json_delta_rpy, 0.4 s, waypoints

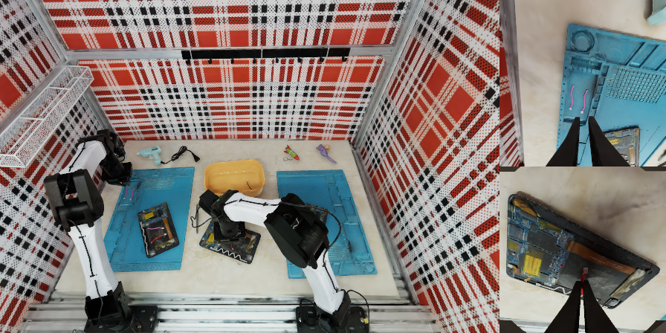R 242 -2 27, 2 2 -100, 11 -99 -2, 2. L 458 425 72, 9 3 -100, 21 -98 -1, 12. Camera -135 -86 873, 65 2 -76, 1 -100 -2

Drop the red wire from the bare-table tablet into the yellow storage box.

{"right": {"position": {"x": 12.7, "y": -6.1, "z": 38.2}, "rotation": {"roll": 3.3, "pitch": -2.5, "yaw": -0.1}, "grip": 0.00}, "left": {"grip": 0.15}}
